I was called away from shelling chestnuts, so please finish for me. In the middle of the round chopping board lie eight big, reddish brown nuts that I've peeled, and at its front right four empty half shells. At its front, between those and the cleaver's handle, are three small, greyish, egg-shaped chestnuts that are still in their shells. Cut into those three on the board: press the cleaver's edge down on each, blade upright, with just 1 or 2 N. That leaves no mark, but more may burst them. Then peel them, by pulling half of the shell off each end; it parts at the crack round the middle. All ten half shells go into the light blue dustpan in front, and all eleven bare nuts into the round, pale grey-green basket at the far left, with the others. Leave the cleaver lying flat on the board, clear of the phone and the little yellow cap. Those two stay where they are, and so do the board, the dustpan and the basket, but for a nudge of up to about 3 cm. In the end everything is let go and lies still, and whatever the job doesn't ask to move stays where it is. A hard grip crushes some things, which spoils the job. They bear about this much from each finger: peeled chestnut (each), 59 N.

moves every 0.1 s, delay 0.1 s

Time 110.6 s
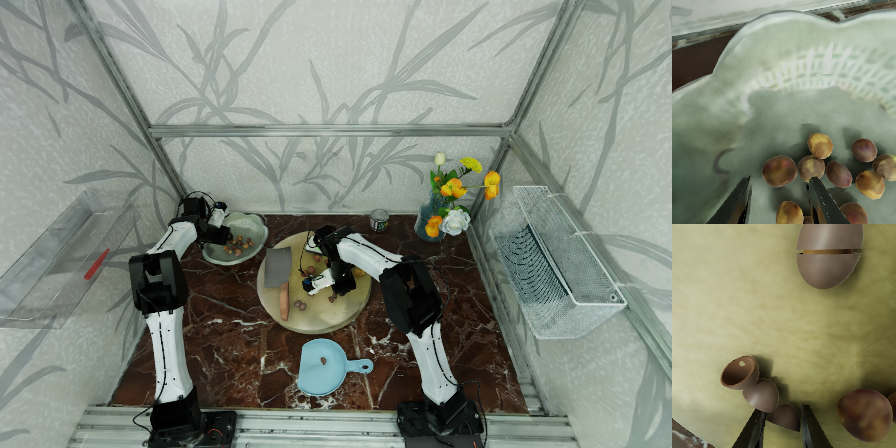C549 R502713366501600500474500596028 L394715426514584552597499476041

R500503500
R500503500
R500503500499500499495
R500503500499500499495
R500503500499500499494
R500501500499500500494
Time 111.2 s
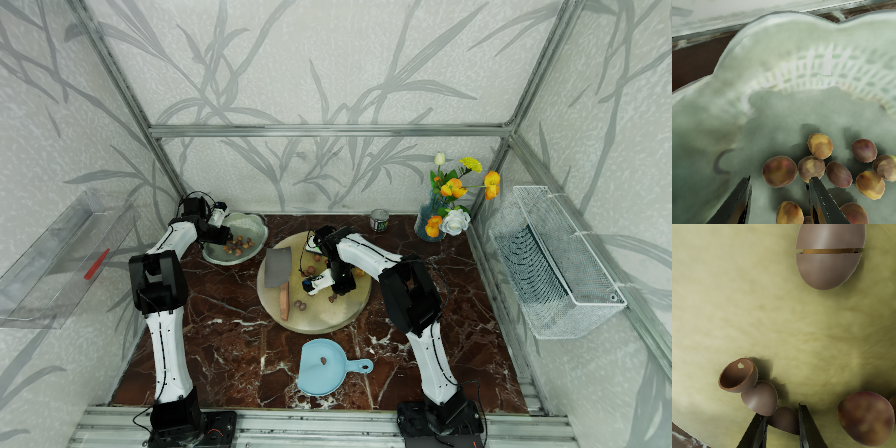C549 R502714366501600500474500597024 L394715426514584552597499476041

R500501500499500500494
R500501499499500500494
R500501499499500500494
R501501499499500500495
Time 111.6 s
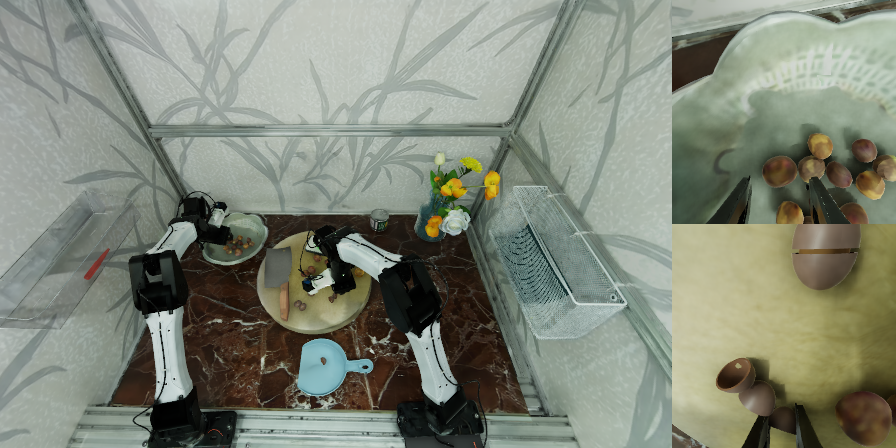C549 R502714366501600500474500597020 L394715426514584552597499476041

R501501499499500500507
hold
hold
hold
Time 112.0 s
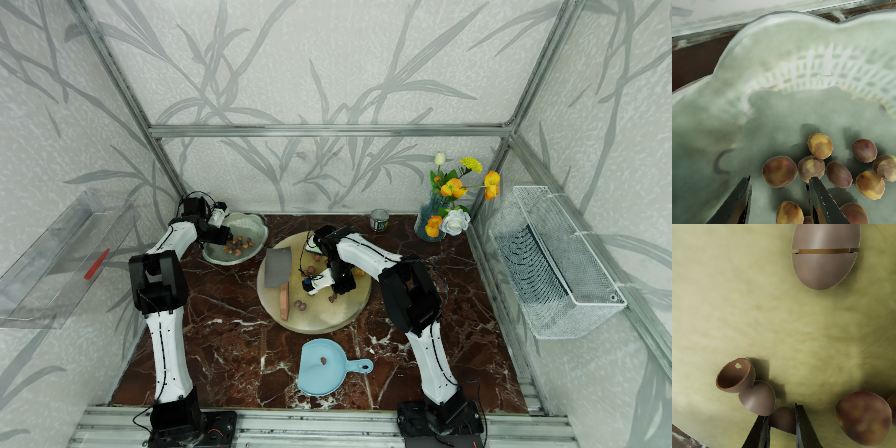C549 R502714366501600500474501597020 L394716426514584552597499476041

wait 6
R502486497
R504472494
R505458492
R501460496
R496455493503500503500 L500478499
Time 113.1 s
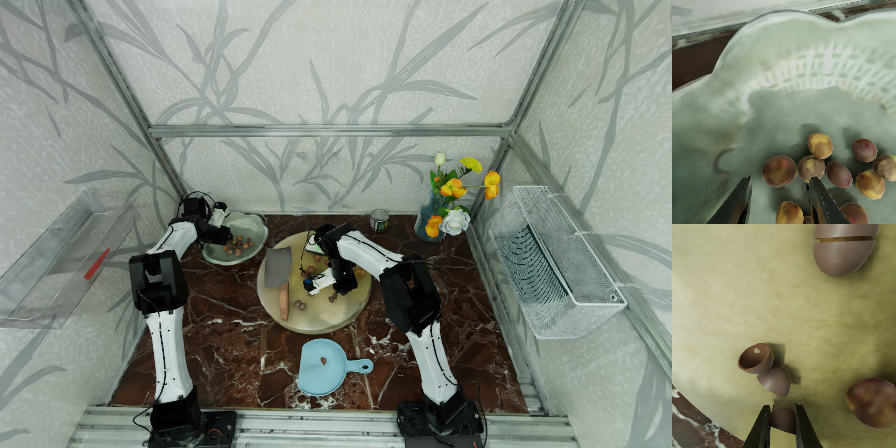C549 R503710364504600495474506597020 L394716426514584552597499476041

R492450488504500504500 L500455498
R487452478505500506500 L505443496500504500495
R484456468506500507500 L510435496501508501495
R483467459505500507500 L521446487500512501495
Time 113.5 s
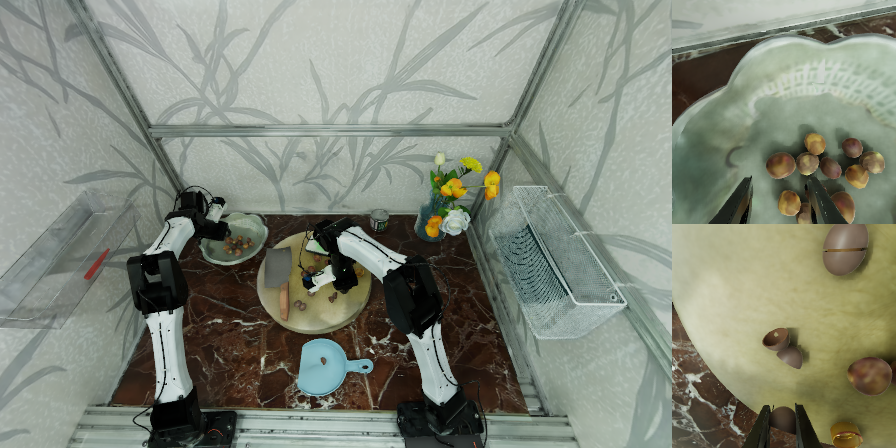C549 R503704361504600494475507597020 L393708427514584552597499475038

R485478456504500507500 L530455479498514500500
R486486459504501507500 L541466473498516500500
R485489463505502508500 L546465473500517500500
R482489465506502510500 L546465473502517500500
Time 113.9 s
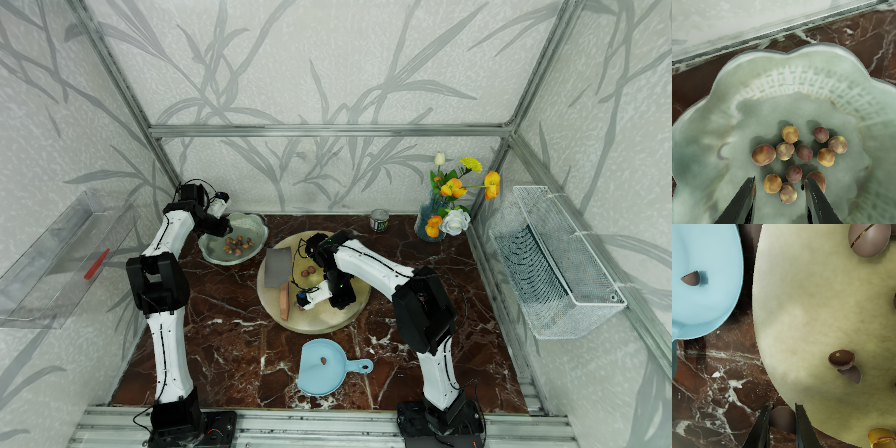C549 R501701345504600492473509596020 L400702423519586547594499465035

R481489465506502511500 L545467475503516500500
R481489465506502511500 L543471475503516500500
R480489466506502511500 L542474476504516499500
R480490466506502511500 L542474478504516499500
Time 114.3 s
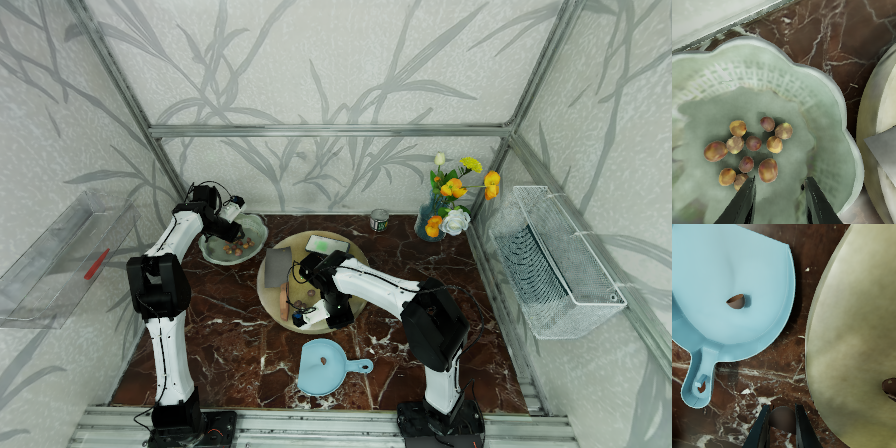C549 R498703331502600492473508596020 L415700414526588540586497449035

R480491465506503511500 L542473479505516499500
R481492465505503511500 L542471480506515499500
R480493465505503512500 L542472479506515499500
R481499467504503512500 L542472479506515499500
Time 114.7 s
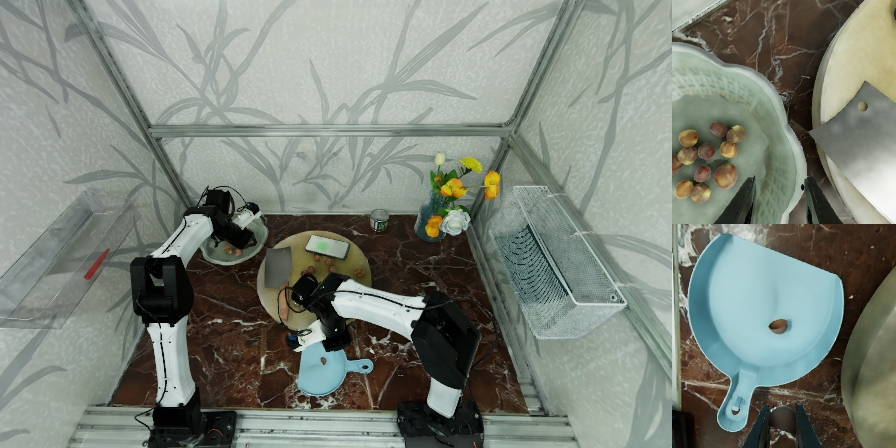C549 R496705318500600493473507596020 L428700407531589534578497438035

R481503468504503512500 L542472480506516498500
R481511474504503512500 L542474480505516498500
R480516480504503512500 L542474479505515498500
R480520486504503512500 L542475477504515498500
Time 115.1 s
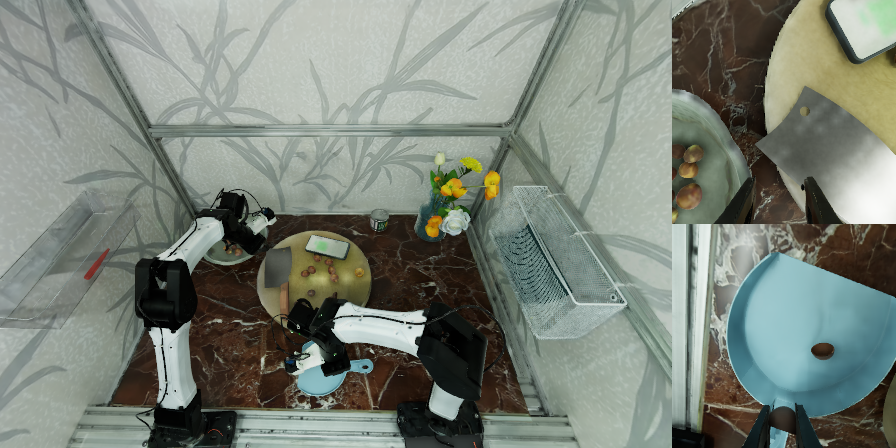C549 R495711308500600492473507596020 L438700402535589531570497428035

R479521491504503513500 L542476475504515498500
R479511496504502512500 L541475476503515498500
R480502500503501511500 L540476475503515498500
R481495502503501510514 L540477474502515498500
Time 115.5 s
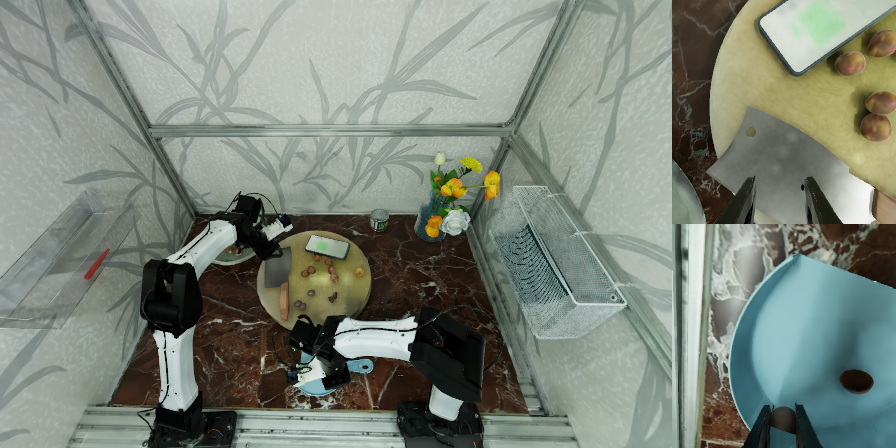C549 R495719304496600494475505597020 L451699396538589526559498419035

R484493501503500508511 L539478472502515498500
R487494500502500507507 L539480471501515498500
R489494500502500506500 L535482473501514498500
R491494500502500506500 L526482478501511498500
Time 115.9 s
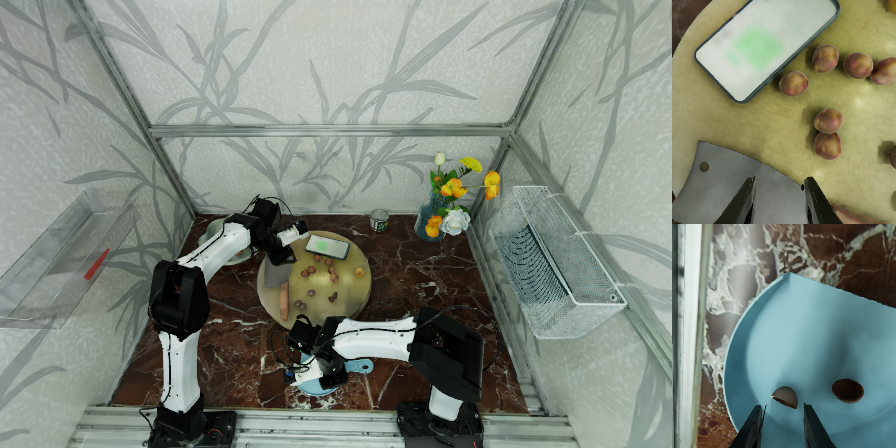C549 R492719305493600495475503597031 L464700390541589520547498412035

R494494500501500504500 L520487482501510498500
R496494500501500503500 L515491484501509498500
R497494500 L513494485500508498500
R498495500 L513495486500508498500
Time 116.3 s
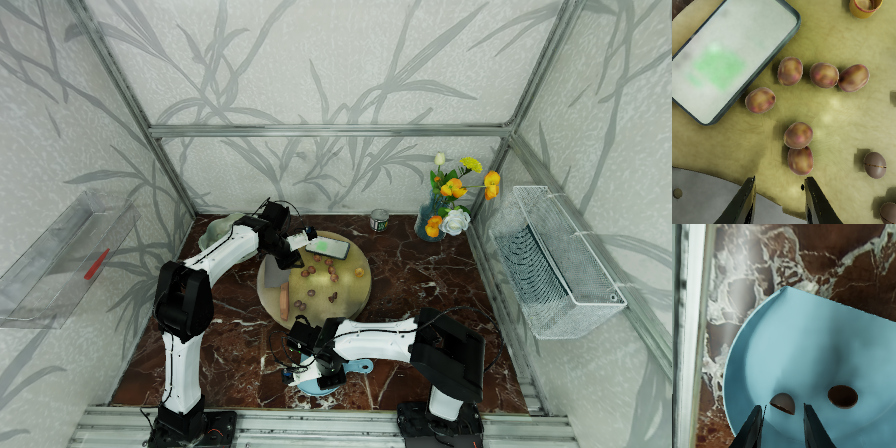C549 R491719305490599496475502597031 L470700386542589516539498408035

R499498500 L513492490501507497500
L510494493501505497500
L507497494501503497500
L505499495500503497500
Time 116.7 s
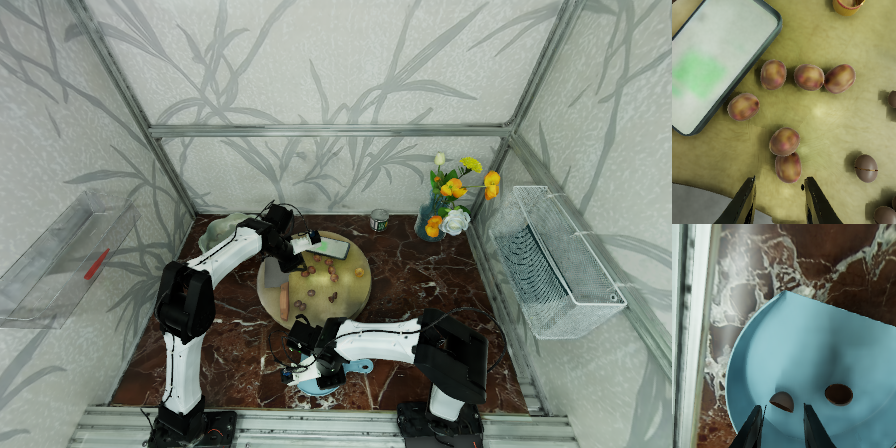C549 R490718305489599496475501597031 L472702384543589514535498406035

L505500495500503497500
L506497497501503497500
L505497497501502497500
L505495496500502497500
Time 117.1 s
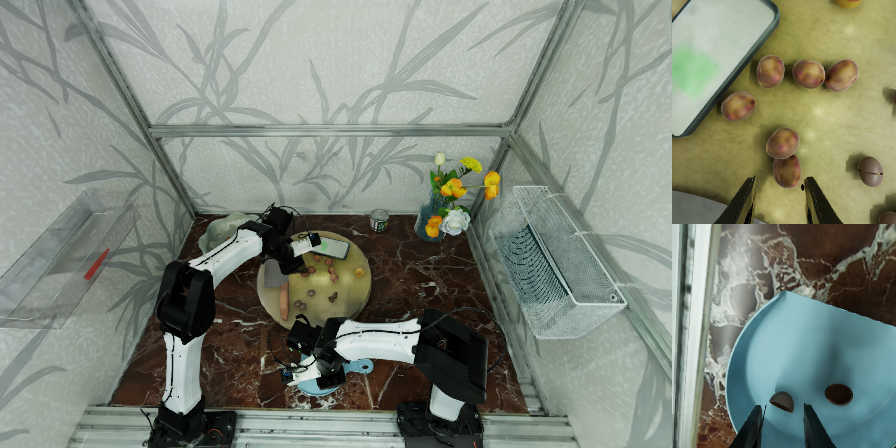C549 R490718305489599496475501597031 L472704383543589514535498406035

L505494496500502497500
L505492497500502497500
L504492496500502498500
L504493496
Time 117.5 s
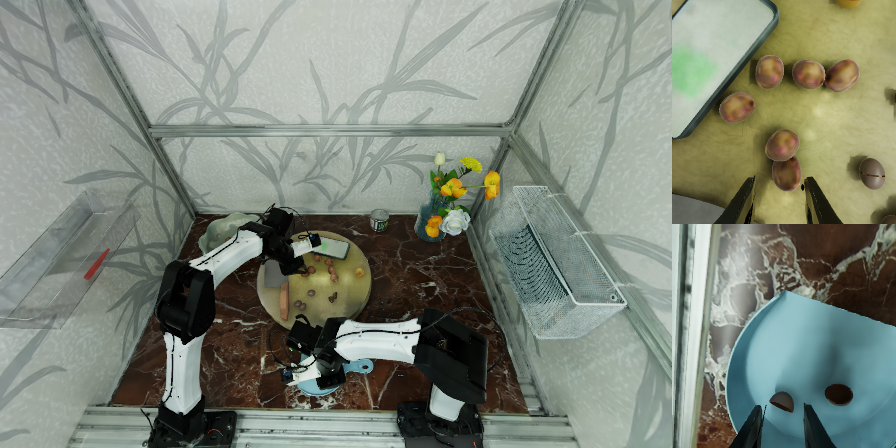C549 R490718305489599496475501597031 L472704383544589514534498406035

L503493497
L502493497
L500494498
L499494499
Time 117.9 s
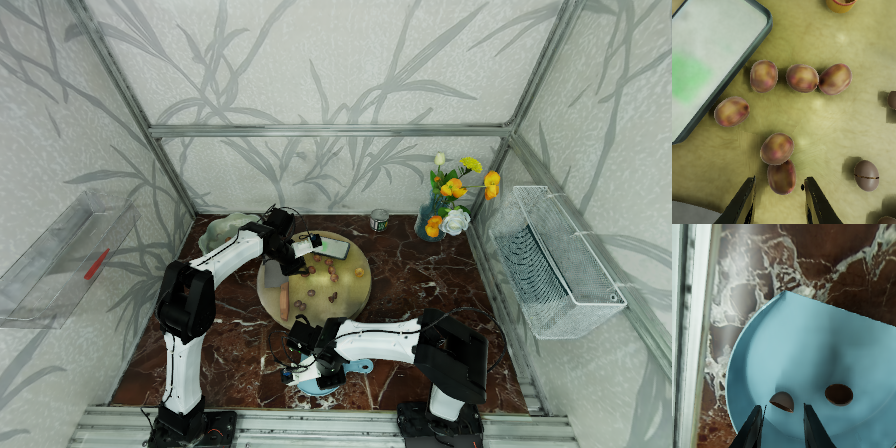C549 R490718305489599496475501597031 L473704383545588513533497406035

L499494500
L499494500
L500494501
L500494502
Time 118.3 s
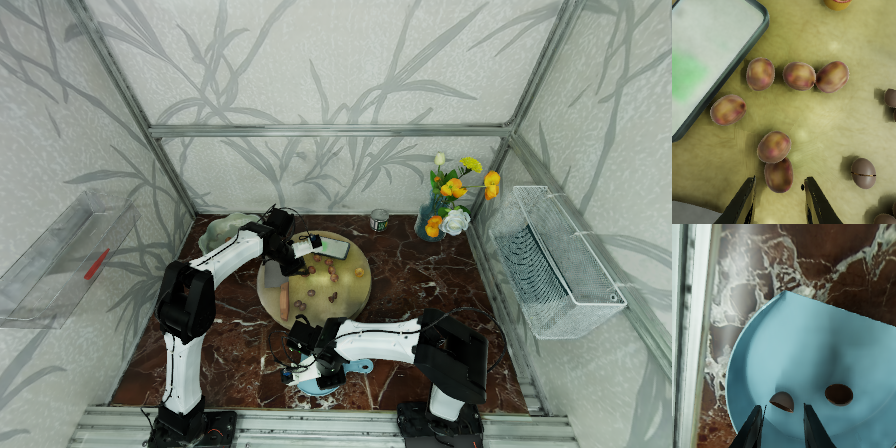C549 R490718305489599496475501597031 L473704382545588513533497406035

L500496502
L500498502
L500499502
L500499502
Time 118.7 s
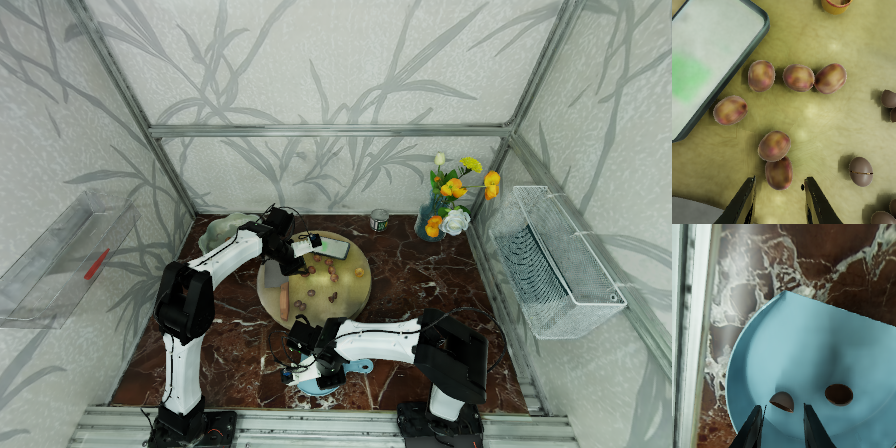C549 R490718305489599496475501597031 L473703382545588513533497406035

L500499502
L500499502
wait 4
L500506501
L499512501
L499512501
L499517500
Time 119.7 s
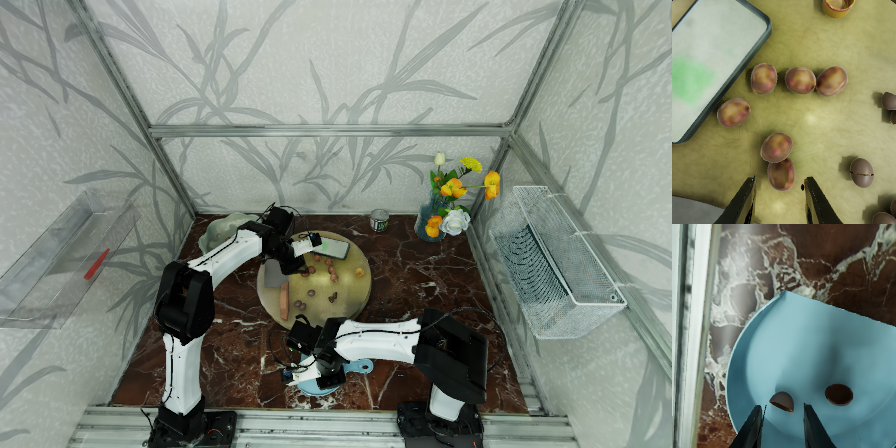C549 R490718305489599496475501597031 L473702383546588514533498406035

L499521498
L498523497
L498521498
L498521499
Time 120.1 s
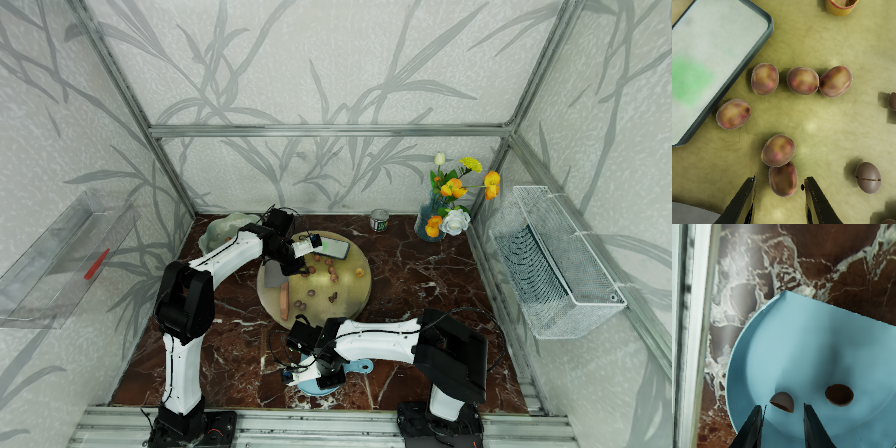C549 R490718305489599496475501597031 L473704383546588515533499406035

L498522498
L497525498
L497527497
L498525497
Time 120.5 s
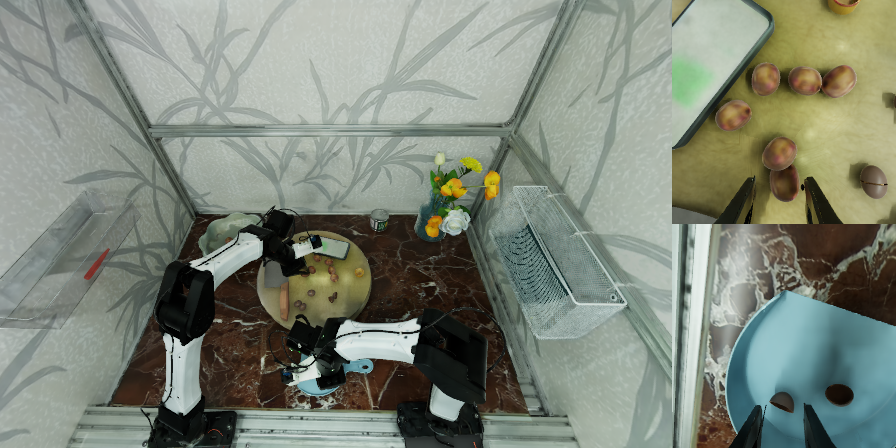C549 R490718305489599496475501597031 L474705383546587516533500405035

L498523497497500501500
L498522496497500501500
L497522496496500501500
L498522495496500502500
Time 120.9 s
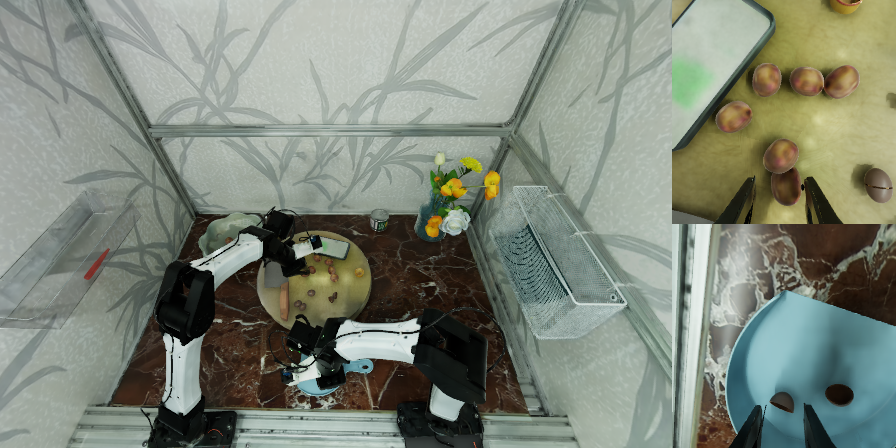C549 R490718305489599496475501597031 L474706384547587517533500405035

L498521495496500502500
L498520495496500502495
L498517497497500501495
L499510498498500501492
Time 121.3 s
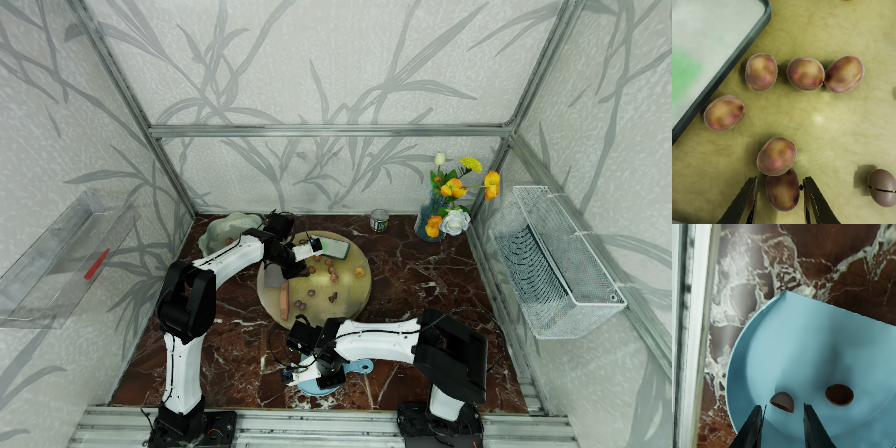C549 R490718305489599496475501597031 L473709383546588515533499405032

L500503500500500500492
L501498501501500500492
L500498501501500500492
L500498500500500500495
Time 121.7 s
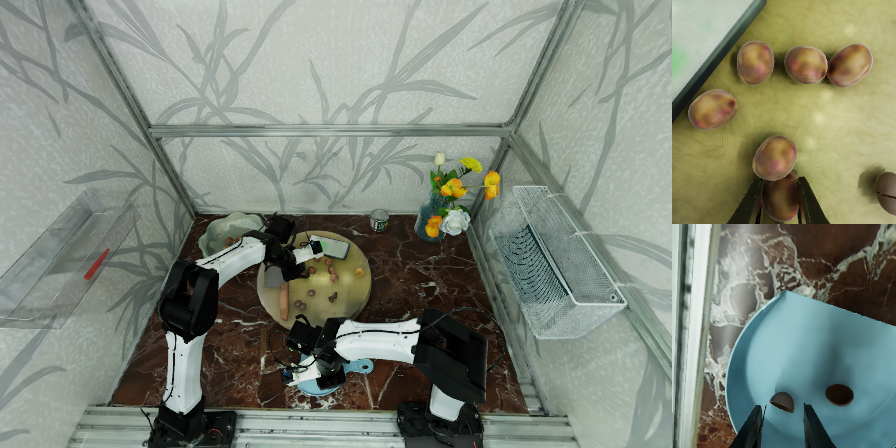C549 R490718305489599496475501597031 L473712382545588514533498405024

L499498500500500500495
L500498500500500500506
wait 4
L499484499
L499468499
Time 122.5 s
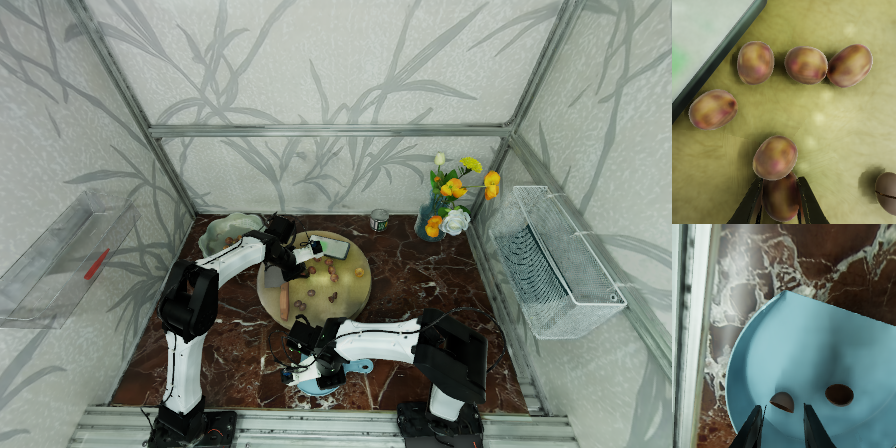C549 R490718305489599496475501597031 L473712382545588513533498405024

L499454499
L500458501
L495456502503496498500
L491454503504493498500
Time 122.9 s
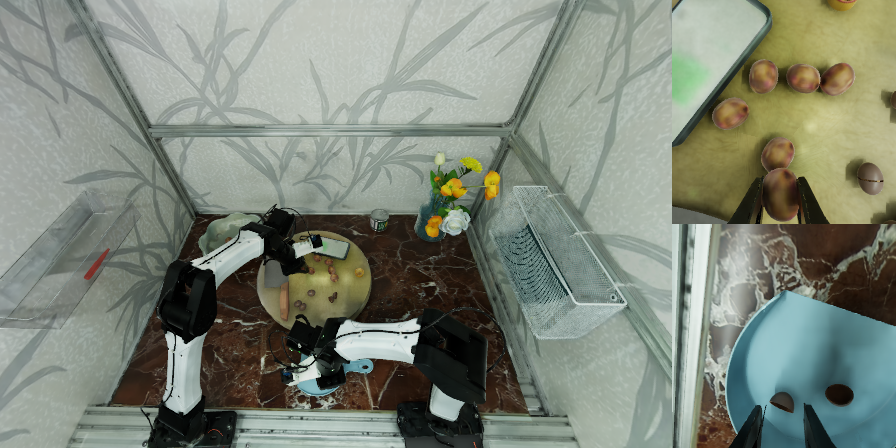C549 R490718305489599496475501597031 L473704383545588513533497406024

L483451510505489497500
L476448519507487496500
L466457525508485495500
L461468527507485496500
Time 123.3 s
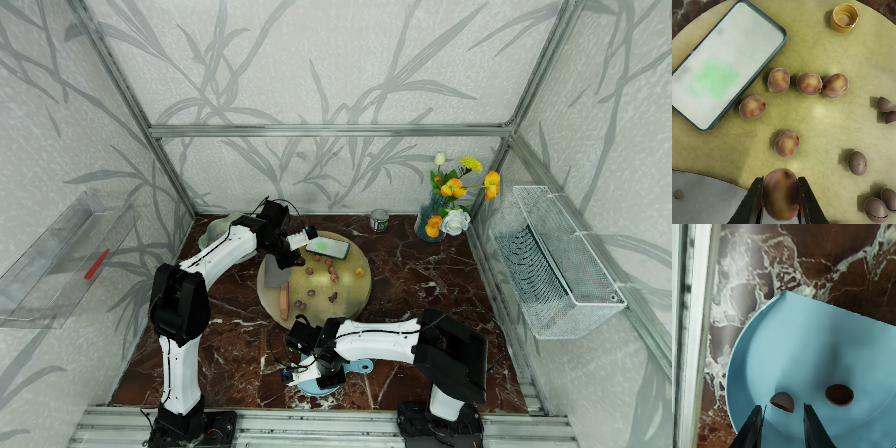C549 R490718305489599496475501597031 L468694386546587520541499409024

L460480527507485496500
L462486528508486496500
L464489528508486495500
L464489528509486495500
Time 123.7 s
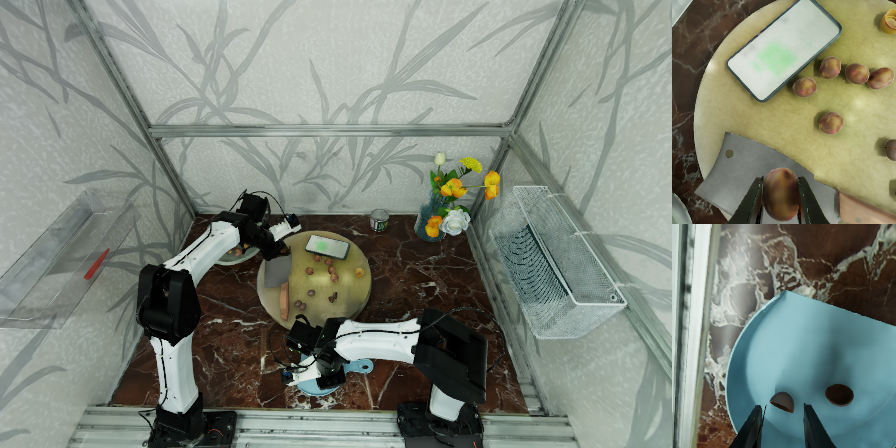C549 R490718305489599496475501597031 L455693394544585529553501415024

L464487529510486495500
L464487529510487495500
L464487530510487495500
L464488530510487495500
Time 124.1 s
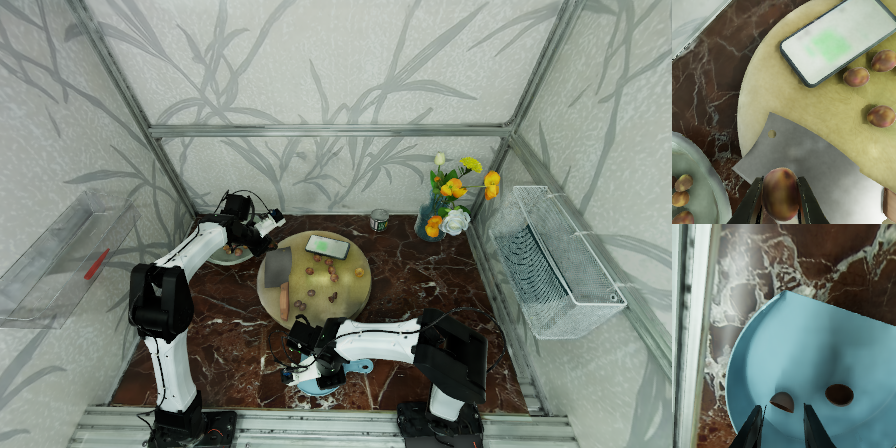C549 R490718305489599496475501597031 L444694401542582539564504423024

L464491530509487495500
L464495529508487495500
L464499529508487495500
L464503530507487495500
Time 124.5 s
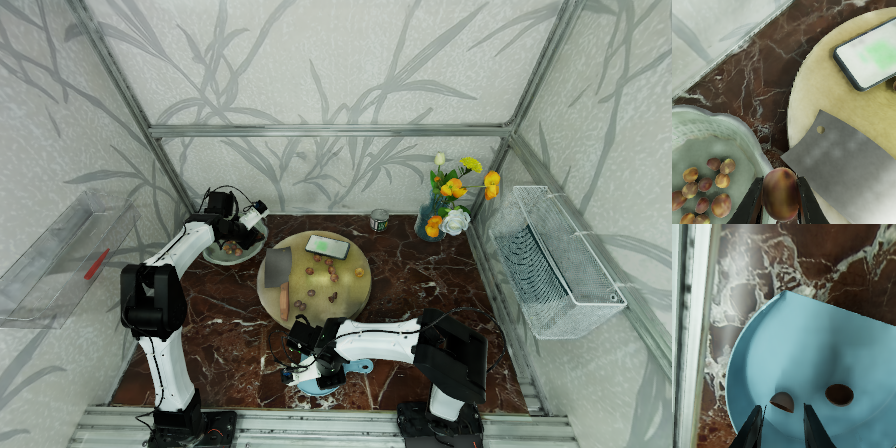C549 R490718305489599496475501597031 L433691408539578549572507431024

L464507530506487495500
L463508530506487494500
L463505532507487495500
L462500533508487495500
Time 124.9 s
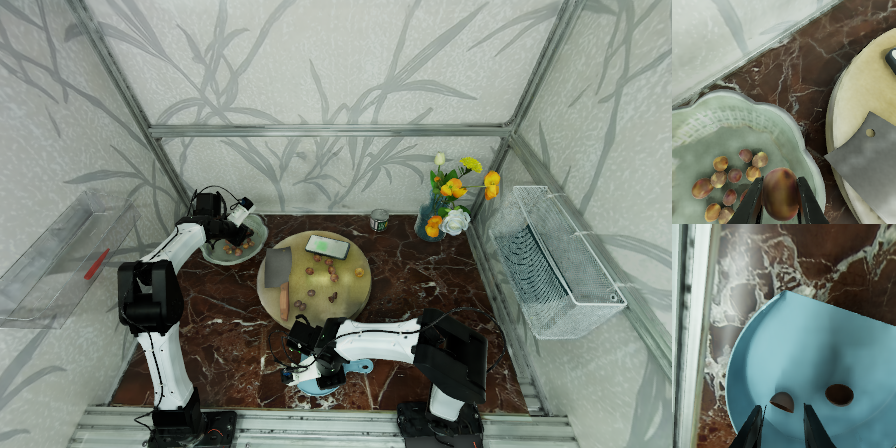C549 R490718305489599496475501597031 L422695415535575556581507441024

R503485499 L466495532508488495500
R506470499 L470491531509489496500
R508457498 L472490529509490496500
R507461498 L480491523508493497500
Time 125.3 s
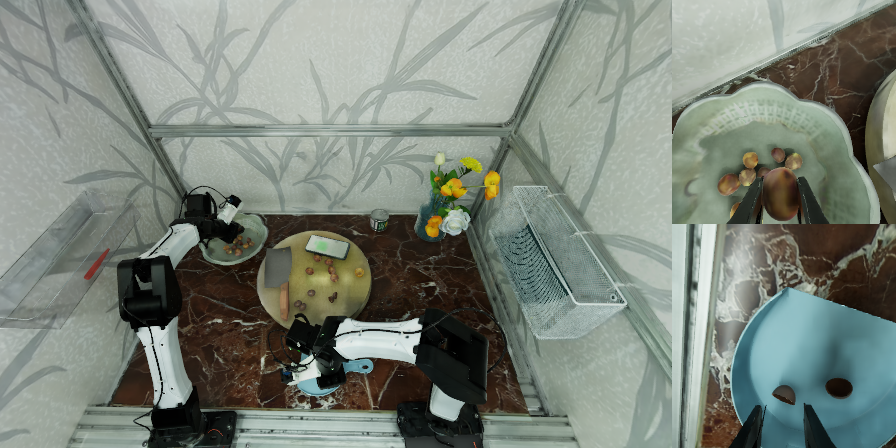C549 R491713304490599496475502597031 L411697422530572563587506452024

R505462504501496500500 L475494525508491497500
R505465509501492498500 L469496528508490497500
R503465518501488497500 L463501532509487497500
R505468525501486496500 L459505532509486497500
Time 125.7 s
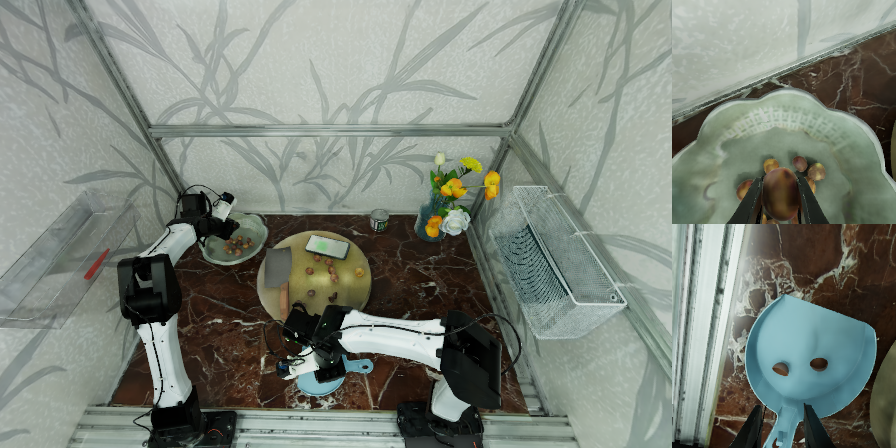C549 R489700307487599497470499595031 L404698428527568568591505458024

R509480532501485494500 L468515525509485497500
R512490535501484493500 L478522520509485497500
R514498537501483493500 L487514515508489498500
R513500539501482494500 L492508511506492498500
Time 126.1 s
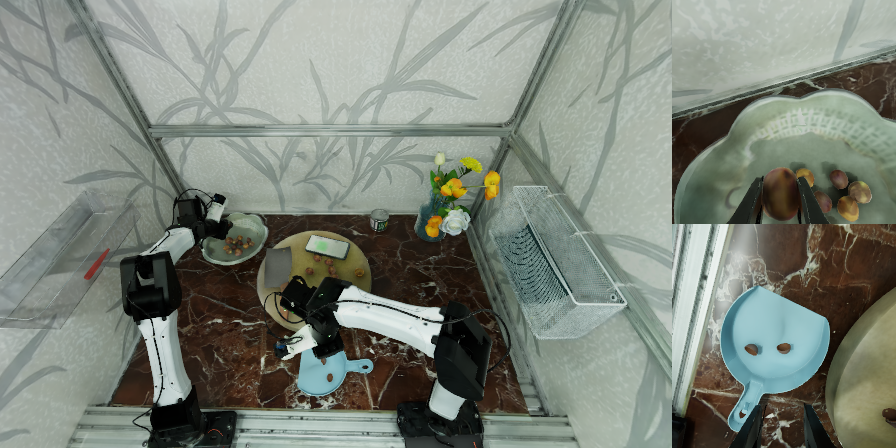C549 R488694317489599497461498592031 L398704431521565573595504469024

R511501540501481495500 L493500510506495499500
R510501541501481495500 L495497508505496500500
R510502540501481495500 L496499506504497500500
R510503540501481495500 L496500504503497500500
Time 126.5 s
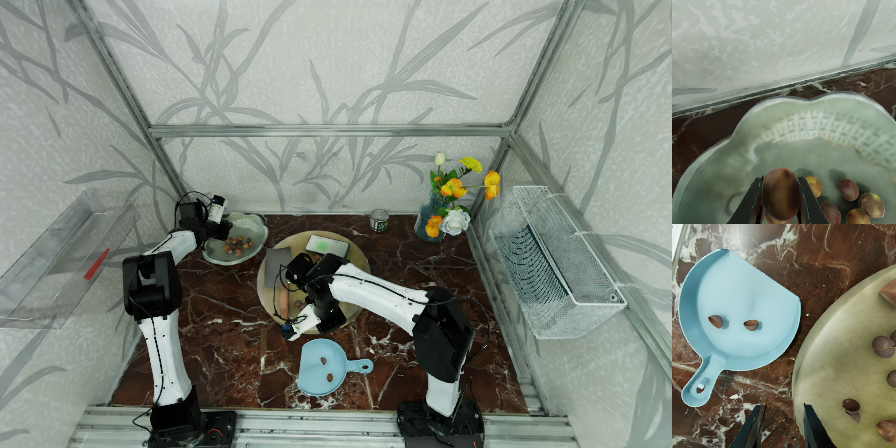C549 R490695331493600497449499586031 L397705433519563575596504472024

R510503539501482495500 L497511503497498499500
R511503540501482495500 L498522501491499499500
R511505539501482495500 L499530501486499499500
R511507535500483495500 L499530499485500499500
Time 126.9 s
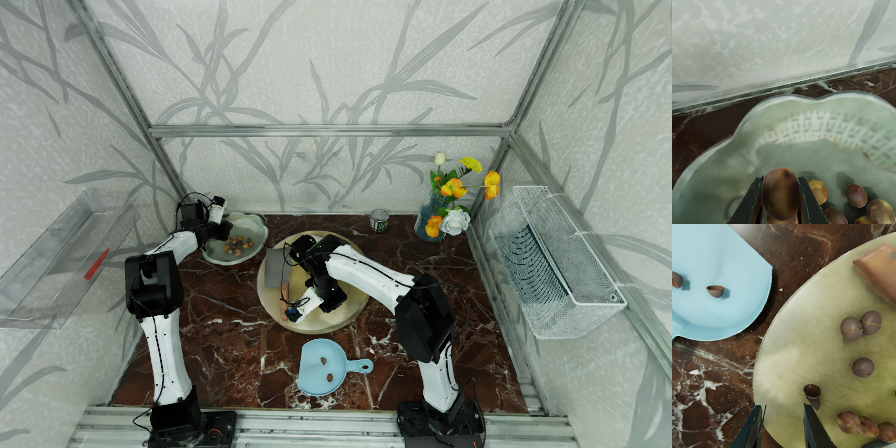C549 R491696347496600499436498577031 L396710434518565573596503474024

R511507524499486495500 L500522496487500499500
R510510517499488496500 L500512495491500499500
R510512512499489496500 L501505496494500500500
R508512512499490496500 L501500498497500500500
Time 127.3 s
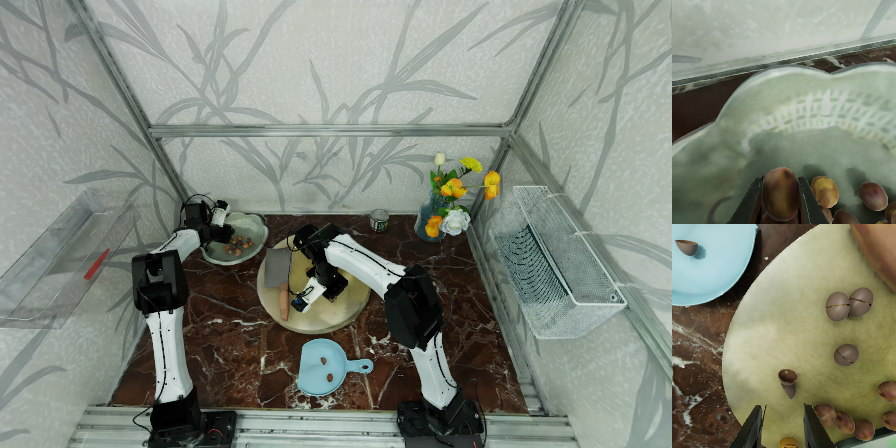C549 R492698354498600500428499570031 L395716434518572567597499474024

R507512513500492497500 L501498499
R506510511500493498500
R506509507500495498500 L500498500498501500514
R505510505500497499500 L500498500499501500511
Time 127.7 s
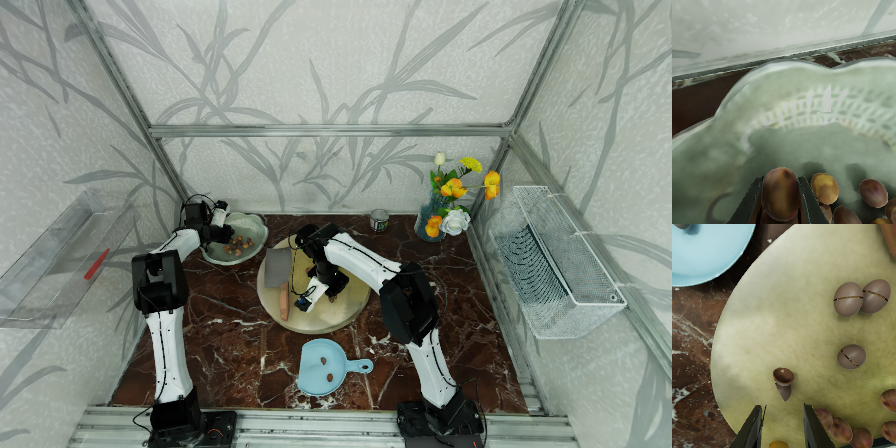C549 R493701357500600499423501564031 L395716433518573566597499475028

R504512503 L500498501499501500507
R505514502 L501501499
R506516500 L501502499
R507513499498499498500
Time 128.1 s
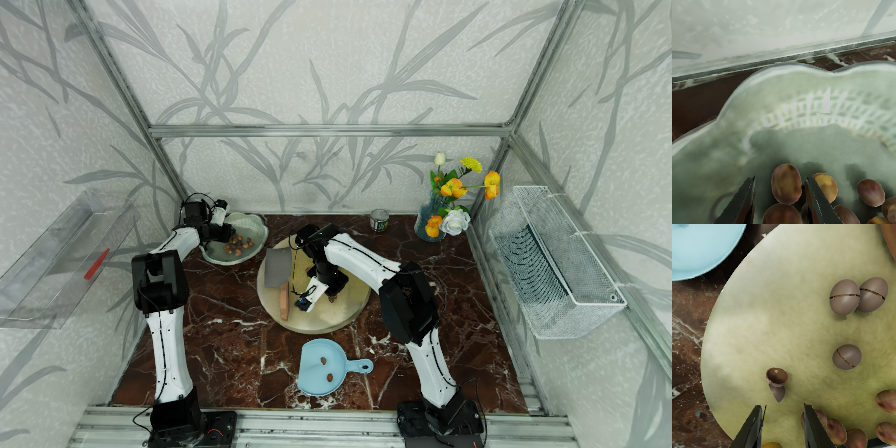C549 R492702358499600501423499563031 L395715434518573565597498475035

R507511499498499498500
R507510499498499497500
R507509499498500497500
R507509499498500497500
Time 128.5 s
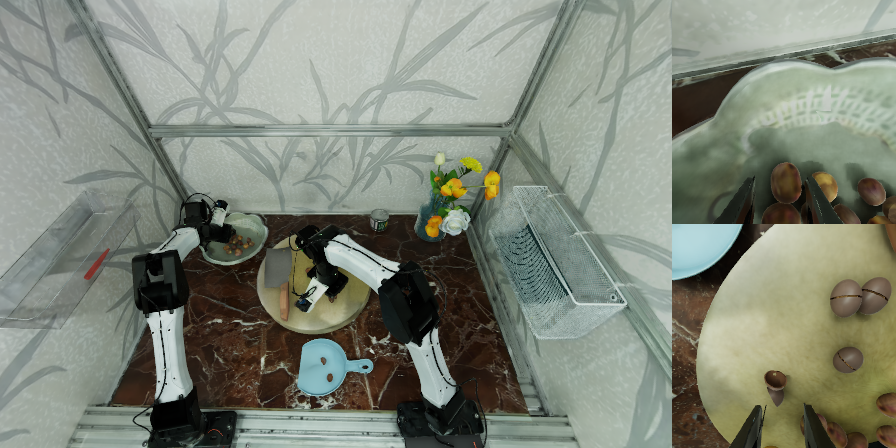C549 R492703358499600501423499563031 L395716433518574565597498474035

R507508499498500497500 L501498501
R507507499 L501498501
R506505499
R504502499
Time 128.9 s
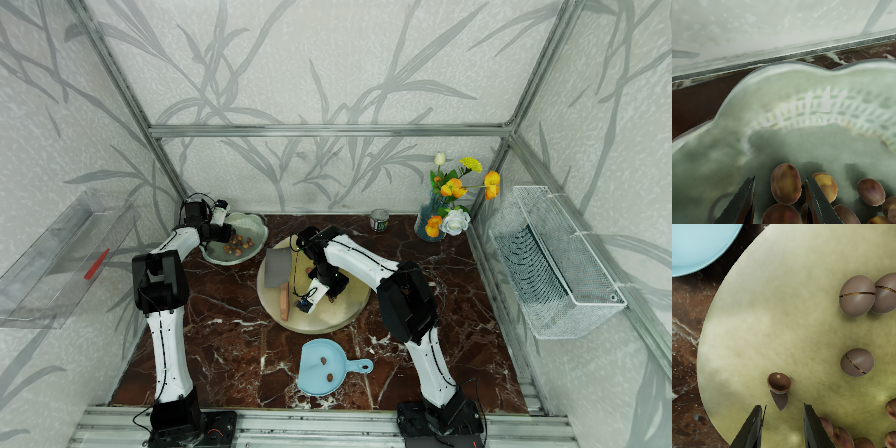C549 R494705358501600500423501563031 L395716434519574565597498474035

R501501499
hold
hold
R500506499
R500512499
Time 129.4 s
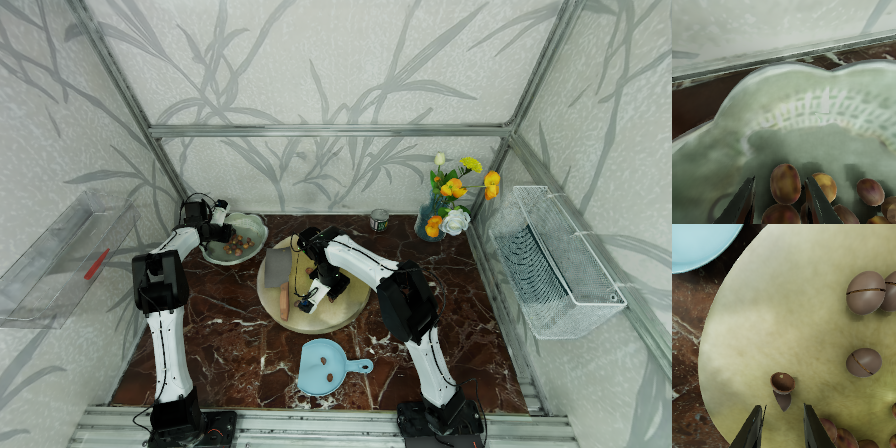C549 R494705358502600499423502563031 L395716434519573565597498474035

R500511500
R498511502
R497509504
R497509504
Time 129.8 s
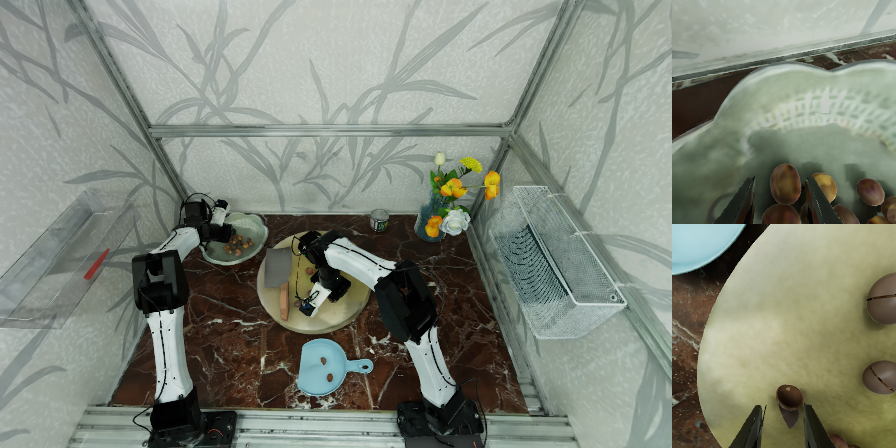C549 R495709357503600498423503563031 L395716434519573565597498474035

R498507504
R498507504
R498507504
R498508503
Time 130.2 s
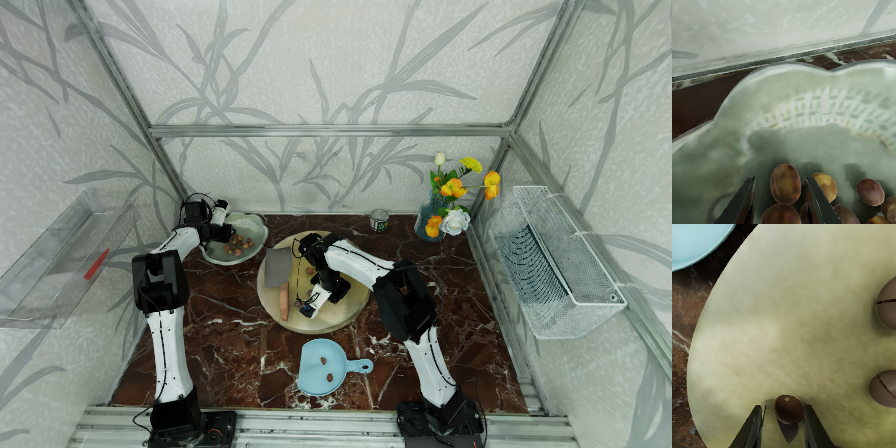C549 R495712357502600498422503563031 L395716434519573565597498474035

R498508503
R498506503
R498503503
R498501503
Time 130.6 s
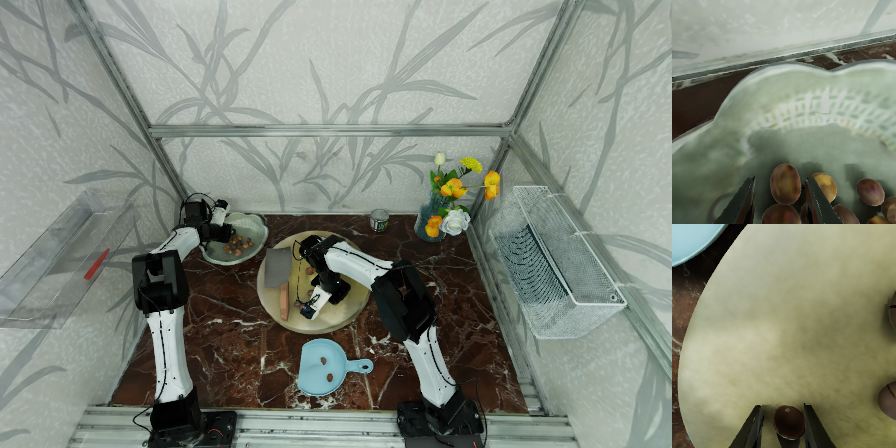C549 R495713357503600498422503563031 L395716434519573565597498474035

R498501503
R498501503
R498501503
R498501503501501502495
R498501503501501502495
R498501503501501501494
R500501502500501501494
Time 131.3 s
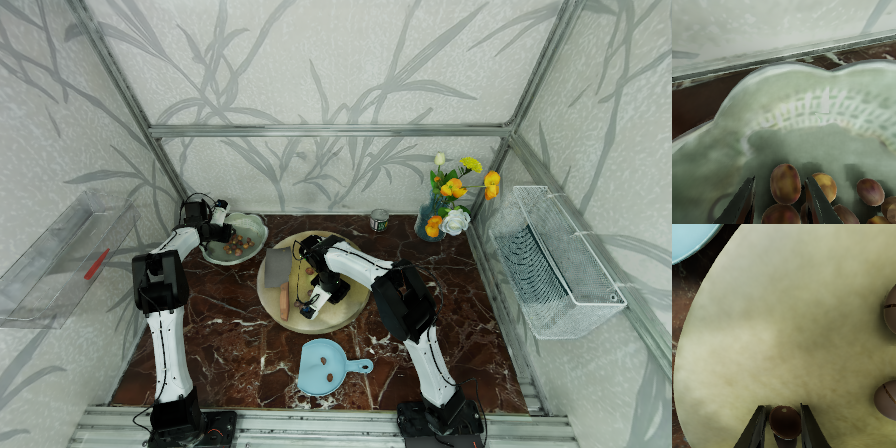C549 R494714357502600499422502563026 L395716434519573565597498474035

R500501501500501501494
R501501500500501500494
R502501500500500500494
R502501499500500499494
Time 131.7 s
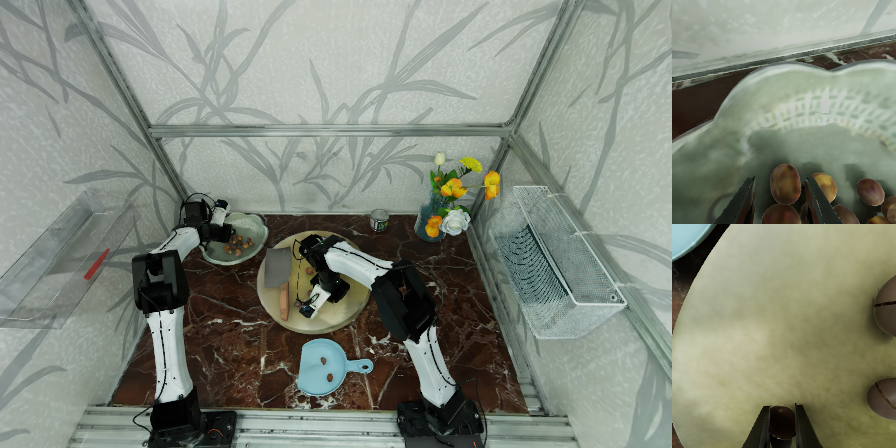C549 R494714358500600499423501563019 L395716434519573565597498474035

R502501499500500499495
R503501499500500499495
R503501499500500499507
R502501499
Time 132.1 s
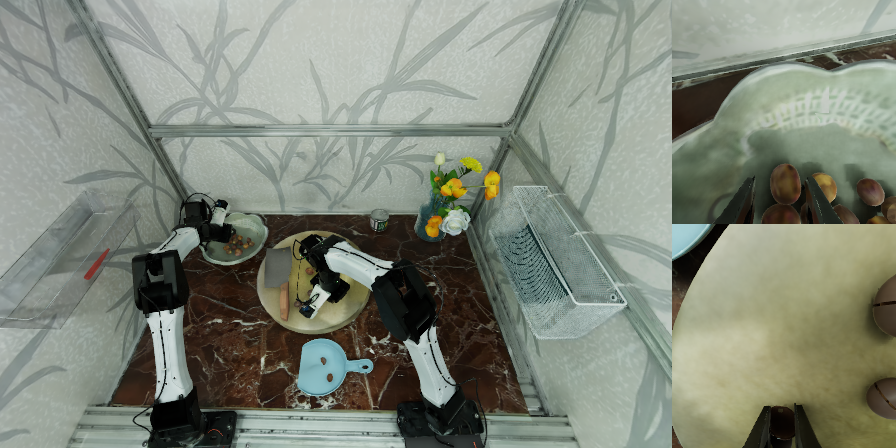C549 R494714358500600500423500563019 L395716434519574565597498474035

R502501499
R502501499
R502501499
R502501499
R502501499
R502501499
R502501499
R502501498
R502501498
R502501498
R502501498
